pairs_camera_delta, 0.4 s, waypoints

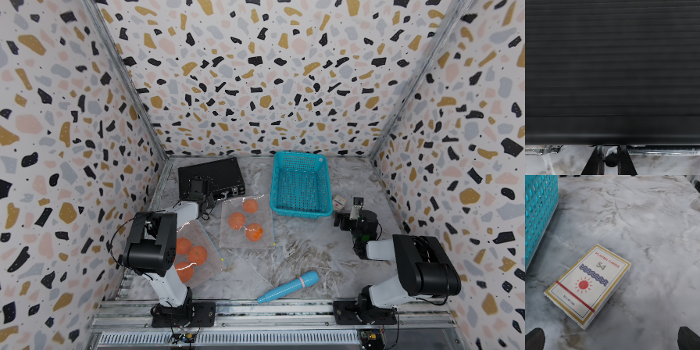R 372 166 943, 7 -36 93, 100 6 -5, 95. L -268 114 974, -20 1 98, 96 -20 20, 8. Camera 882, 2 -64 -77

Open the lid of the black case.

R: position x=+0 y=+0 z=+0 | L: position x=-1 y=-49 z=-37 rotation rx=+4.1 ry=-0.4 rz=+0.2 grip=-5
